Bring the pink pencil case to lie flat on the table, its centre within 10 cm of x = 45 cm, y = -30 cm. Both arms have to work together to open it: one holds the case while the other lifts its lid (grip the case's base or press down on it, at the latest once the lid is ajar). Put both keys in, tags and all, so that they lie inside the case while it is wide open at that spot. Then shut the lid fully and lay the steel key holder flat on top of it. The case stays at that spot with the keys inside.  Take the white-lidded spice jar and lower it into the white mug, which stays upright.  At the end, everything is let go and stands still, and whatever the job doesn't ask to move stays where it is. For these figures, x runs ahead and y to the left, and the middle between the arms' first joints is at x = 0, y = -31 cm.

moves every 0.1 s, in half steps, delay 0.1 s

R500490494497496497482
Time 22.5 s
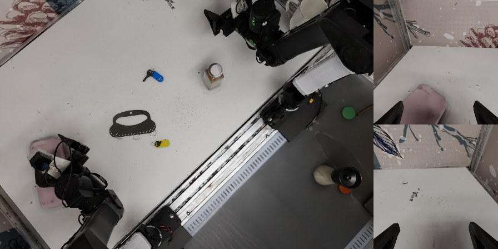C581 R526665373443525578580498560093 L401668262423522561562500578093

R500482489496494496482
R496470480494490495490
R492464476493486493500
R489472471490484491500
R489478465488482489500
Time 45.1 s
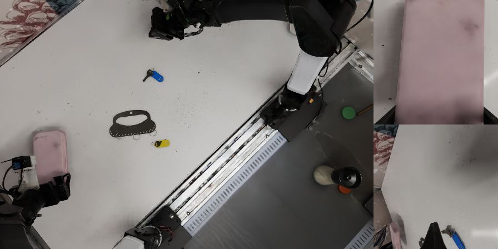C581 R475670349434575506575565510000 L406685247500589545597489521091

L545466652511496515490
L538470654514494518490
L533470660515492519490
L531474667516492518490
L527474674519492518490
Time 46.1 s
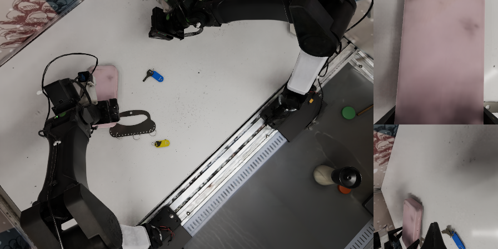C581 R475670349434575506575565510000 L437692303502592539599493513091

L520482635526494510490
L512486611524494509490
L499490578523494507490
L493492558520494508490
L492496547519496506490
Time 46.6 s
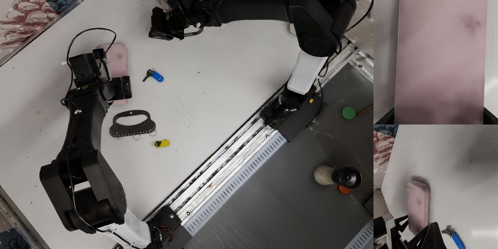C581 R475670349434575506575565510000 L441695315500591542599494514091

L492500541516498506490
L492498539516498506490
L493498537514500505490
L496498534514500505490
L494498533513500504490
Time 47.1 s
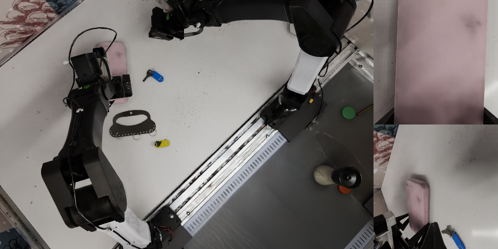C581 R475670349434575506575565510000 L440696316498590543599496515091

L494498533513500504514
L494496533514500502500
L494498533514500502500
L496498531513500504500
L497496530513508504500
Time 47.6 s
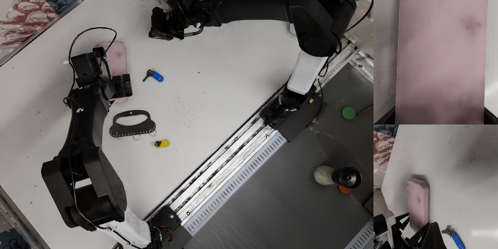C581 R475670349434575506575565510000 L440696317497590544599496515092

L497496527511514502500
L498484523510514501500
L501472523510512501500
L501472520508510500500
L501472520508508500500
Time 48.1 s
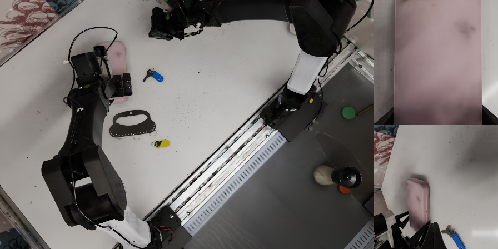C581 R475670349434575506575565510000 L440696317499589545599496511092

L500472521510506501500
L497472524511506502500
L497472524513504501500
L497472524513504501500
L497472524513504501500
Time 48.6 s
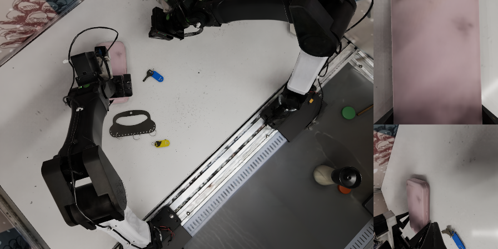C581 R475670349434575506575565510000 L441696317500590544599495510092

L495474523511504502500
L494476522510502504500
L494482516509500502500
L493488510506500503500
L495492506
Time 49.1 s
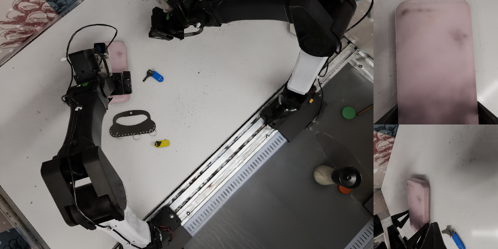C581 R475670349434575506575565510000 L441693320501588547600495507092

L496492504
L497494503
L497494503
L499494501
L499494501
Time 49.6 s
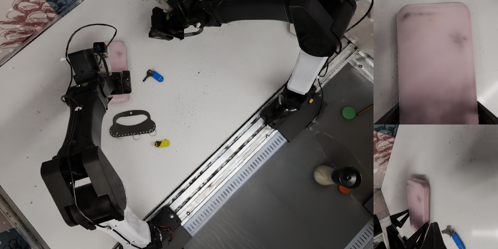C581 R475670349434575506575565510000 L441693320501588548600495507092

L497496500
L497496500
L497496500
L497496500
L497496500
L497496500
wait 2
R487508496 L500496500501498501491
R473516491500498500500 L500498500501498501491
R461524489 L500498500500498500493
R453536487500496500500 L501498499500500500493
R453552487 L499492499502500483493
R453556489 L497484500503500464490
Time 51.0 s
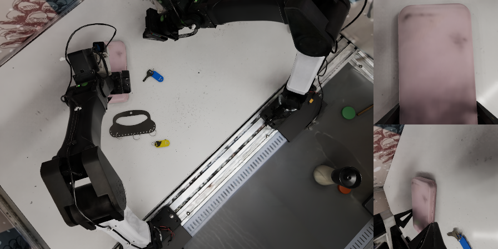C581 R469671347433574505574566513000 L440693320501588548600495507090

R451550491497498497500 L496478499505500447490
R449544491 L500478500506500437504
R451544491 L518500495501504449500
R453548489499498499500 L536524490493506461490
R456550489 L543538488490508472490
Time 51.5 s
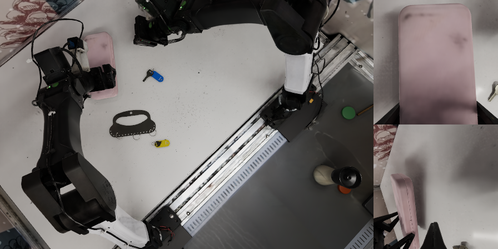C581 R459676345433574503573566515000 L435685321517582555596473510090

R457550491 L541538491491508478504
R461546492 L532534494492506482500
R463546493 L529534494491506483490
R464546494 L527530495492504488490
R463546496 L518516498494502492504
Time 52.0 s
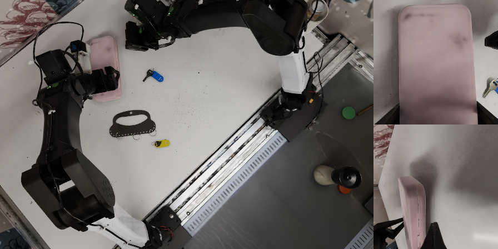C581 R452680344433574502573566516000 L439689320525582551594466509090

R474542495 L511500500
R484538496 L504496501501500499490
R494534497
R494534497 L496498502501500501504
R494532497 L496498502
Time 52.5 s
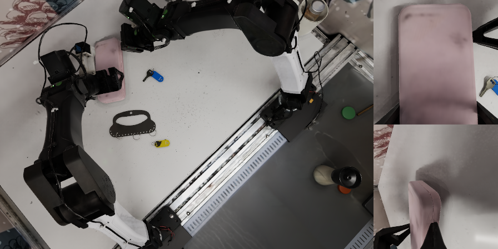C581 R451681344432574502573566516000 L440689320526582551593464509090

R494534497 L496498502501500501490
R497530497 L496498502
R498520496 L496498502501500501504
R497504497 L497498500
R497498497 L497498500501500501490
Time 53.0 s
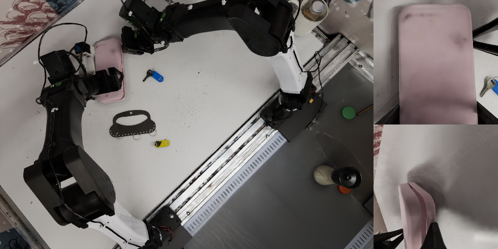C581 R450685344434575503575565514000 L440689320526582551593464509090

hold
L499498501501502501504
hold
L500498500501502501490
hold
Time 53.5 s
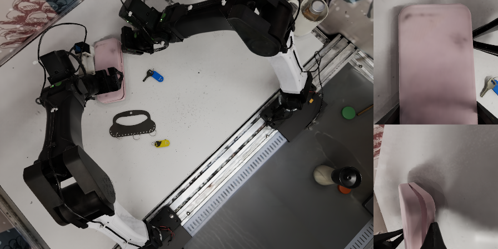C581 R450685344434575503574565514000 L440689320526582551593465509090

R491508498 L500498500501502501504
R483516495
R477526495 L500500500500500500490
R477528495 L504498501
R481530497 L511498502501504499504
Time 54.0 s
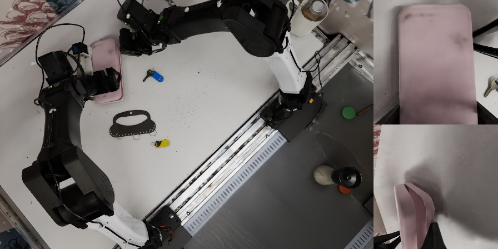C581 R448688343434575503575565514000 L438690320524583551594467511090

R486528498 L516496504
R493524499 L516496504501504496490
R504526501 L516498501
R514534499 L515500498498502496514
R525544499 L514500497
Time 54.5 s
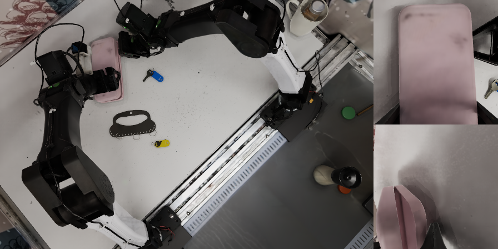C581 R446691344431573504572568515000 L438689321525582552594466509092

R527544497 L513502495
R530544497498498490500 L503502494
R532544497497498486500 L494502492
R532544497495500485500 L493502493
R532544497495500485500 L494504495
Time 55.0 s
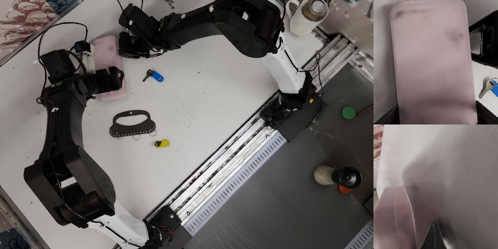C581 R445691344429570504570570516000 L440689321526581552593465508093

R532544497495500485500 L494502495
R532544497495500485500 L494504495
R532544497495500485500 L494502495
R532544497495500485500 L494502495
R532544497496500483500 L494502495
